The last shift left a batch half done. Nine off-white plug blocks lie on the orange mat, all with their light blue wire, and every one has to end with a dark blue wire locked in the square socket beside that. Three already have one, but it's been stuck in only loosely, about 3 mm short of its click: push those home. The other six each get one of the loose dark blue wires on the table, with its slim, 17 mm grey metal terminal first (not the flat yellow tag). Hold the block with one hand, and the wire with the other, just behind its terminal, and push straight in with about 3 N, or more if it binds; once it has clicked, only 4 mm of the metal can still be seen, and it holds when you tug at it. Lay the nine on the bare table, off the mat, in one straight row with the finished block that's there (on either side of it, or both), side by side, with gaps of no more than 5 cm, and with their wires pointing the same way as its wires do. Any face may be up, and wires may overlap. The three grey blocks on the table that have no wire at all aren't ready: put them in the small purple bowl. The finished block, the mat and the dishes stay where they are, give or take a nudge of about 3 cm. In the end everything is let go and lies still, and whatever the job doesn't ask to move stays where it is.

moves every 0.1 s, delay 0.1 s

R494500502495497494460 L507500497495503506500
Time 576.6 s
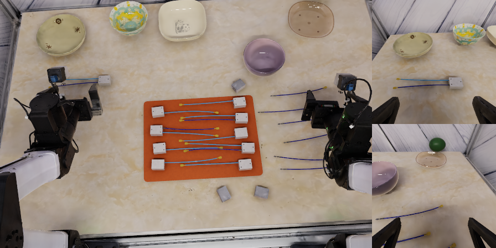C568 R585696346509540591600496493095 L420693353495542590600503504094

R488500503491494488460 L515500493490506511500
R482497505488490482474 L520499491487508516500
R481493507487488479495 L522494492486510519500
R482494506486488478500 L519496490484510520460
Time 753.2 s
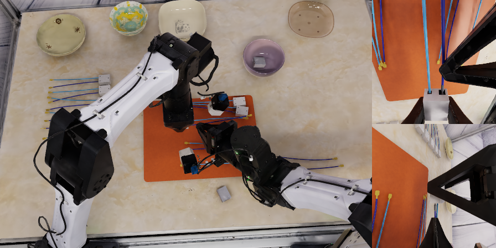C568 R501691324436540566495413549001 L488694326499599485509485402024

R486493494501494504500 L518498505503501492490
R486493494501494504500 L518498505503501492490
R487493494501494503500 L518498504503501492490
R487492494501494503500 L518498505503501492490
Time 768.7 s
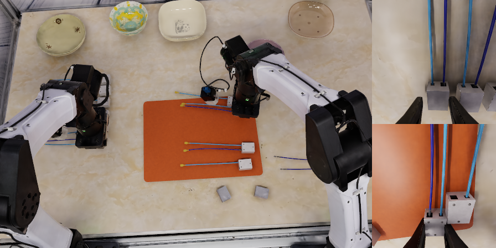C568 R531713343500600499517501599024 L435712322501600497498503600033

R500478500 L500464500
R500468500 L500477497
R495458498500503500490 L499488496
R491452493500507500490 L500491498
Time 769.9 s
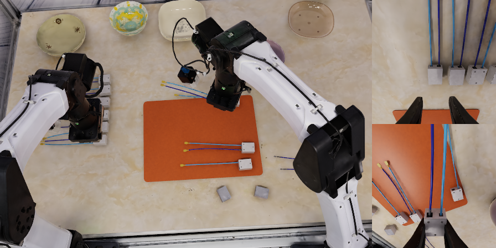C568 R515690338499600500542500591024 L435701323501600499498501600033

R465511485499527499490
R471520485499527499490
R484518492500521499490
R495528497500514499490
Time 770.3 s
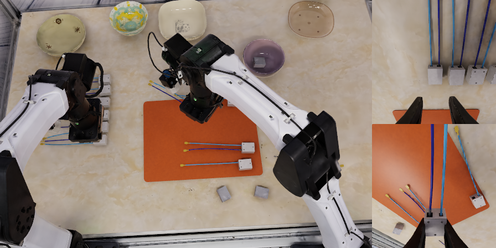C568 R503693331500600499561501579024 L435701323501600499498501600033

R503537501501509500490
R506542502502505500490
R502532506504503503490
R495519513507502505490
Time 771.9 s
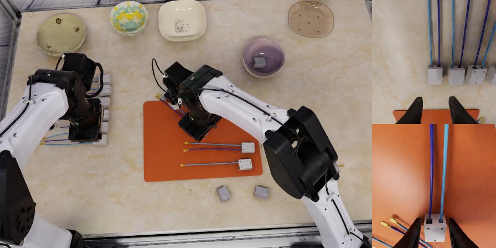C568 R502714329500600498568501573040 L435701323501600499498501600033

R503479503 L515499500500504500500
R502472503 L530498501500508500500
R502468503 L543496502500511500500
R503472502 L537497502499509500500
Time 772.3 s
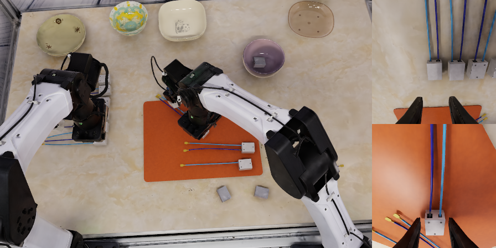C568 R502711330500600498568501573040 L440700323501600500504500600033

R513476489501497500515 L535500500497507501500
R522478477501493500515 L535501497496506501500
R529477469502490500508 L542500497496508501500
R519475481504491502500 L535501496497507501500
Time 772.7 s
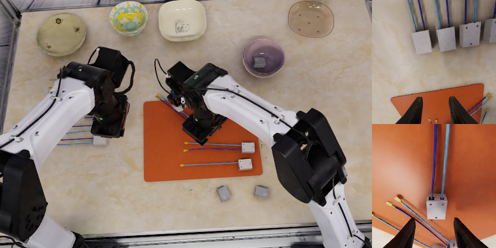C568 R507709324503600495567502575054 L452699325501600501516499599033

R515476484506489503500 L534502497497506501511
R517480481505488503500 L535503496497507501511
R524482472503487502500 L542503498497508501506
R518482481504489502500 L535503496497507501500
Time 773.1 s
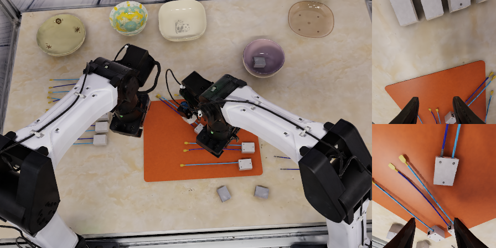C568 R515705316502600495560502580054 L464698326501600501526498597043

R516483482505488503500 L534507496497506502500
R518487479504487503500 L534511495496507502500
R524490471503486501500 L540514497496508502500
R517489479503488502500 L533513496497507502500
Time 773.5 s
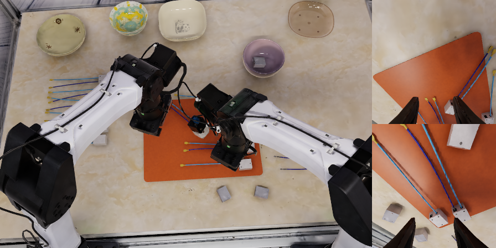C568 R522703307502600496553503585054 L475699327501600501535498594043

R516491480504488502500 L533513496497507502500
R517495477504487502500 L535513496497508501500
R522498471503486501500 L540515498498509501500
R517495478503488501500 L533515495497508502500
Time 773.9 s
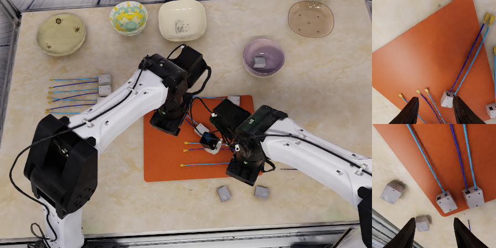C568 R530703299502600496544503590054 L487701328501600501544498590043

R513495483504489502500 L528515494497507502500
R510496486504490502500 L523512495497506502500
R511497485503490501500 L521512495497506502500
R509496488503491501500 L518512495497506502500
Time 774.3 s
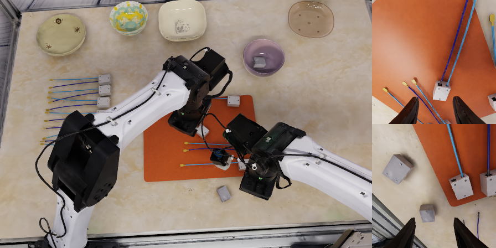C568 R535704292501600497537503593054 L496704329502600501550498587043

R507495491503492501500 L515512493496505503500
R506496492502493500500 L513511493496505503500
R505496493502493500500 L511510493497504502500
R506496493502494500500 L509510493497504502500
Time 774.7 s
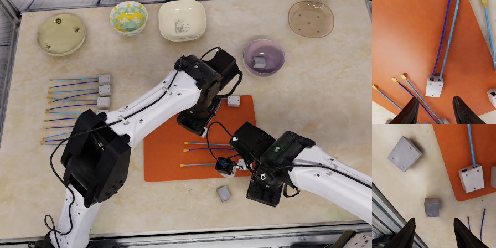C568 R538704288501600497533502595054 L501705330501600501554498584043

R506496493502494500500 L509510493497503502500
R506495493502494501500 L511511494497503502500
R504495495502495500500 L509511493497503503500
R503496497502496500500 L505510492497503503500
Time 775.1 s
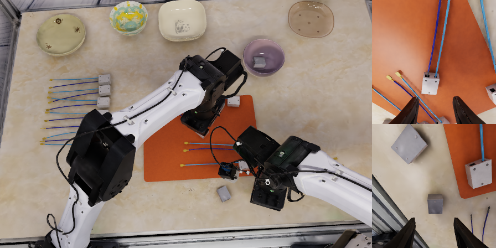C568 R540705286501600497530502595054 L504706330502600501555498583043

R501496499502496500500 L502509492497502503500
R501496499502497500500 L501508494497501502500
R501495499502497500500 L501509494497501502500
R501495500502497500500 L501509494497501502500
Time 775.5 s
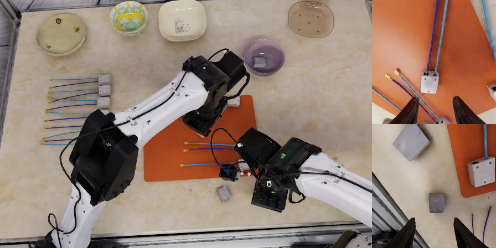C568 R540705286501600498529502596054 L505706329501600501556499583043

R501496500502497500500 L501508495497501502500
R501498499 L501505496
R501499499 L502501498
R501500498
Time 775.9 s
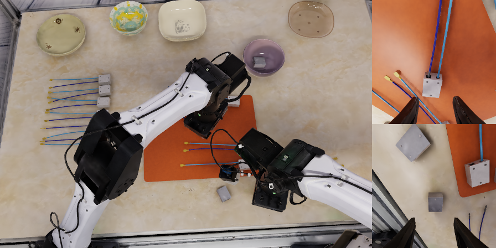C568 R540703286500600500527500596054 L505708328499600499557502582043

R502500499
hold
hold
hold
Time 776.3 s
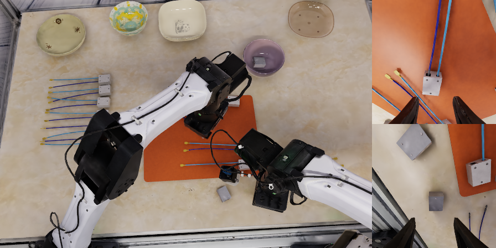C568 R540703286501600500526500597054 L505708328499600498557502582043

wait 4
R498505502 L498501500500508500500
R497510504 L497502500500516500500
R496518504 L497507500500515500500
R496525504 L497513500500510500500
R497527504 L497517500501505500500
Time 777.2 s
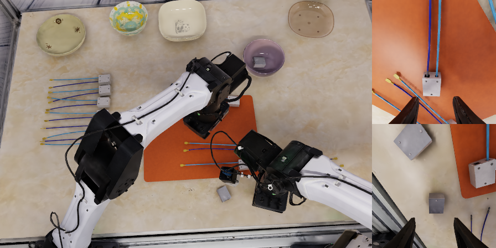C568 R540706286501600499526500597054 L505709328499600498566502575043

R495525505 L498518501
R494519507 L500515503
R493516507 L501512504
R494510506 L501510504
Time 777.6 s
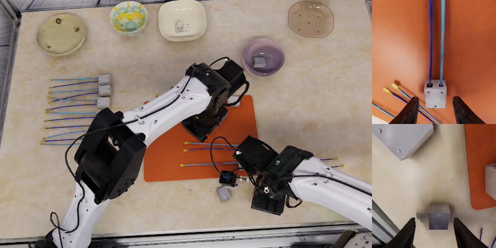C568 R541713285502600499526501597054 L504712327499600497568503573043

R495507505 L499511502
R496504504 L499509501
R497504503 L498508501
R498504502 L499506501
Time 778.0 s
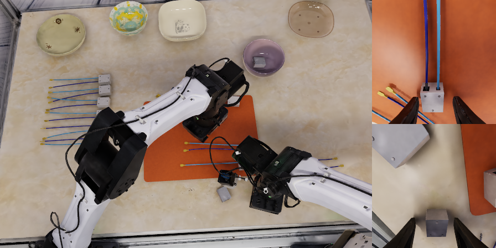C568 R540714286501600500526500597054 L504714328499600498568502573043

R498504502 L498506501
R498503502499501500460 L498506501
R499501501499501500460 L498506501
R500500502500501500464 L498504501500500500476
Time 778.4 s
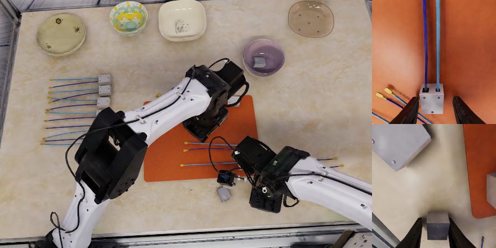C568 R539715286500600499526501597030 L504714328499600498568502573043

R500500501500501500477 L499503501500500500476
R499500501500500500477 L499501501500500500487
R499500501500500500477 L500501501500500500495
L500501501500500500495
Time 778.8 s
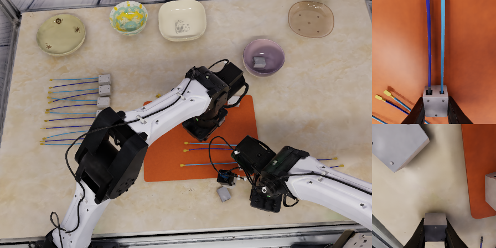C568 R539715286500600499526501597024 L504715327499600498568502573025

L500501501500500500495
L500500500500500500476
hold
R500485500 L500494500
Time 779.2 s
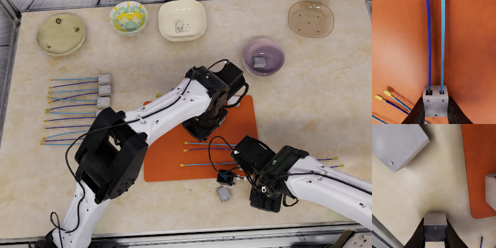C568 R539715286501600499526501597024 L504715327499600498568502573024

R500470500 L500487501
R500467500 L500486500
R508459514502500501490 L501474500
R519457526503499500490 L500465500
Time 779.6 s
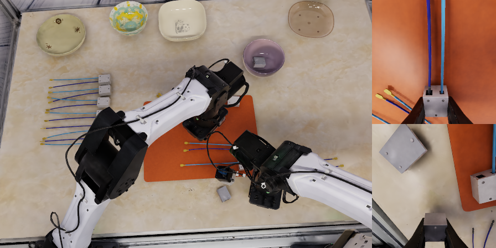C568 R538709288500600500526500597024 L504714328499600498569502573024

R525465535503498500490 L499453500500503500490
R525475536504495500490 L497447498500506500490
R525486532503493499490 L495443495499508501490
R518493522502492499490 L493452494499507502490
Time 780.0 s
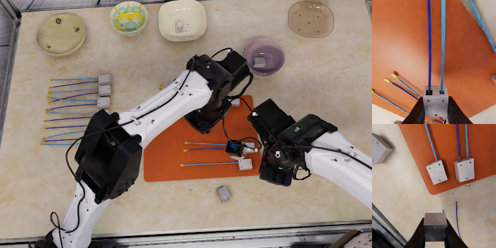C568 R544700301498600505530496595024 L506704329501600499571500570024

R513493526503492499490 L491455494500509502490
R510491533504492500490 L489460492500511503490
R510489543506493501490 L489458494501513503490
R509490535505495501490 L491463496502511502490
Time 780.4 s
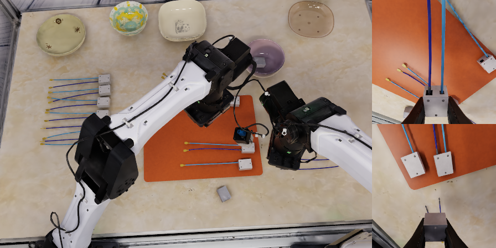C568 R549699310499600505526495597024 L506693329501600500577499564024

R506490534506494501490 L490475496503512503490
R504490536506494501490 L488487496504513504490
R504490544506495501490 L488490498506515503490
R504491535505496501490 L491486499507512501490
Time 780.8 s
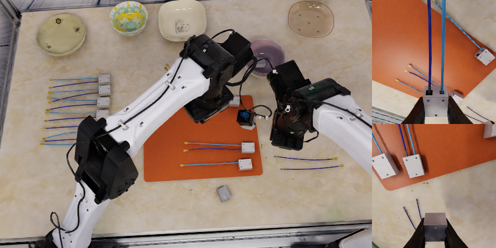C568 R551698321498600509523491597024 L504691329497600500584502554024

R503490535506495501490 L496478503510513498490
R502489536506495501490 L499474505512514497490
R503488543507495501490 L498476505512516497490
R503490534506496501490 L499478505511512497490
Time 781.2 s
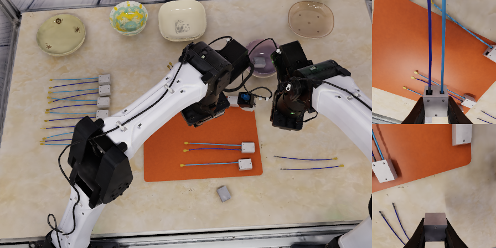C568 R551697334497599514521487597024 L501692328495600504590503543024

R502489533506495501490 L499480506511513498490
R500487536507494501490 L499480507512514498490
R500485544509494501490 L498480506512516499490
R501487534508495501490 L499478506511513498490
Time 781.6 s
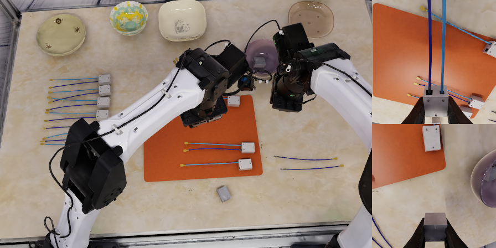C568 R552695345496598520517481597024 L500693328494599509595503531024

R500488534507496502490 L500477507512513498490
R500489537507496502490 L499478507512513499490
R499488546508495502490 L498479506512515500490
R500491534506496501490 L500478507511512499490
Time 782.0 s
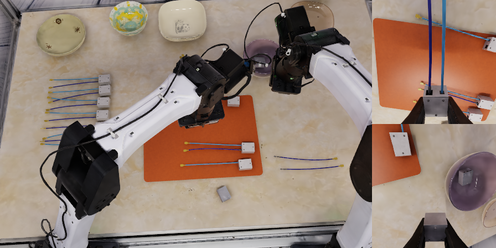C568 R552693357495596527515474595024 L499694329493599515598504518024

R499494533504496501490 L500478507511513499490
R499497535502497502490 L499478508512514499490
R499499543502498502490 L498479507512515500490
R501501530 L500477507512512499490
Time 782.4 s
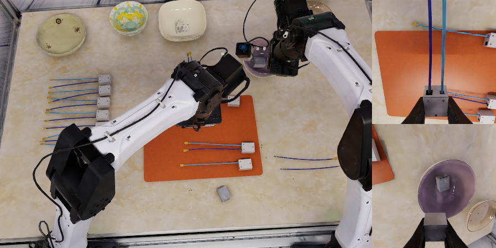C568 R551693371494595532513469594024 L497694329492598521600507505024

R501513517 L501477508512513499490
R499524510498498501490 L500478508512514500490
R498532514499498501490 L499479508513515501490
R498529514 L499479509515518503490
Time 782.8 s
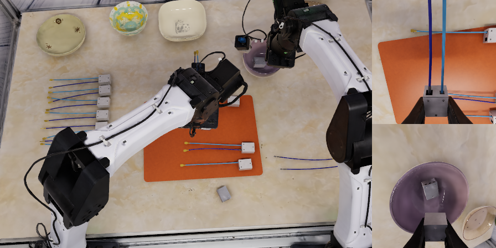C568 R552700377495595530513471595024 L496695330492596527599510492024

R499520511502498502490 L498479509516521504490
R499504509504498502490 L498479510517523505490
R499497506503499503490 L499478512517524506490
R499496503502499502490 L500477514518524507490
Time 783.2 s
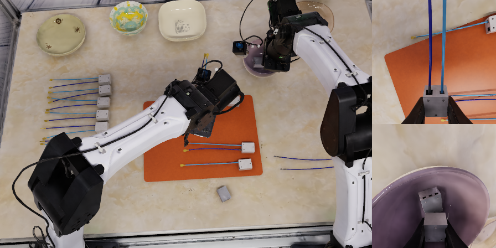C568 R551707380495595530512471595024 L494696330490593535594520473024

R498497501 L500477514518524507490
R499497501501499502516 L500477513518524508490
R499497500501499502516 L500477514518523508490
R499482500501499502514 L502476514518522508490
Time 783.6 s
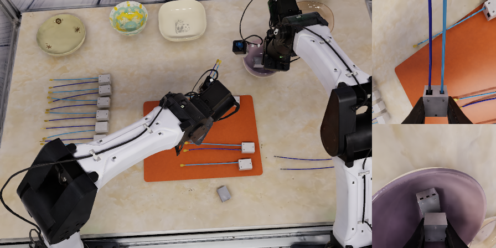C568 R551707380494595531512470595031 L491698331489588545582534454024

R500468498 L502476514518521508490
R501463498 L504475513516516505490
R496454496499499502500 L504474512515514505490
R491451491497499503500 L504474512515514504490
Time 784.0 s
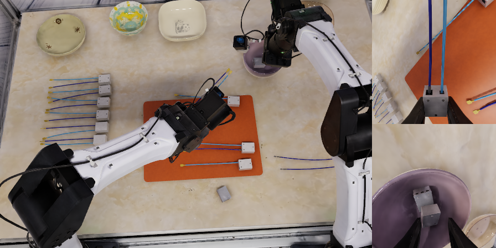C568 R551702381493595531512470595038 L489699332488583555566548442024

R488451486495498504500 L503476511514513505490
R478468477491497507500 L502476510514513506490
R469489466485496510500 L503475511515514506490
R464505461482495511500 L503475510514513505490
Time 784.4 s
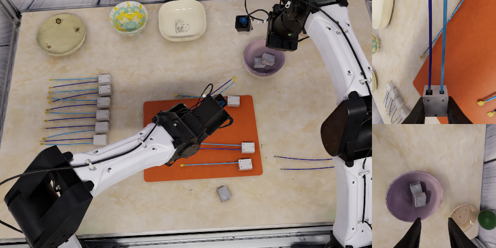C568 R549685381487594533512469594038 L488699333488578561551558436024

R458506461482495513500 L503475511514513506490
R455501463484495514500 L504474512515513506490
R458496467486496514500 L504475511515512506490
R457494468486497515485 L504475510515512506490
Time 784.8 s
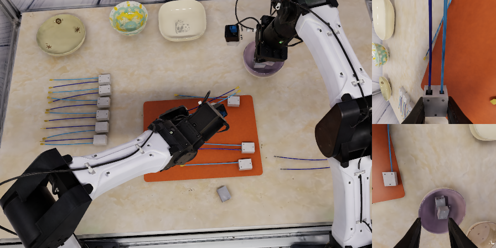C568 R538686370476596516509485599038 L486700334488573567534567434024

R456493467486497515485 L504474511515512506490
R458494468486497515492 L504473511514511506490
R457494466486496515500 L504473511514511506490
R456494465486496516500 L505473511515511507490
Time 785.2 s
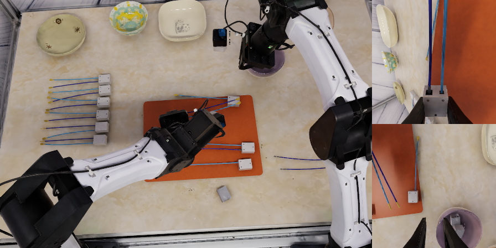C568 R527684363463593506506496600024 L485701334487567573516574434024

R459494466486497515500 L504474510515510506490
R458490465486497515500 L506474509513507502490
R457484466487497517500 L508472509511504498490
R459482466488497516500 L509471508509501494490
